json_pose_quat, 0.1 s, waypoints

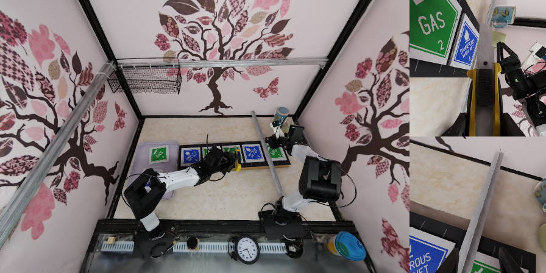R 402 -365 119, 77 20 -60, 28 -96 3, 46. L 256 -125 162, 40 -83 -40, 24 -33 91, 40. Camera -148 54 902, 61 -4 -79, -10 -99 -3
{"right": {"position": [0.402, -0.365, 0.119], "rotation": [0.050, -0.886, -0.130, -0.442], "gripper": 0.046}, "left": {"position": [0.256, -0.125, 0.162], "rotation": [0.539, 0.808, 0.217, 0.100], "gripper": 0.040}}

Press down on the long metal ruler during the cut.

{"right": {"position": [0.390, -0.358, 0.105], "rotation": [0.016, -0.927, -0.034, -0.373], "gripper": 0.039}, "left": {"position": [0.187, -0.069, 0.136], "rotation": [0.469, 0.859, -0.104, 0.180], "gripper": 0.000}}
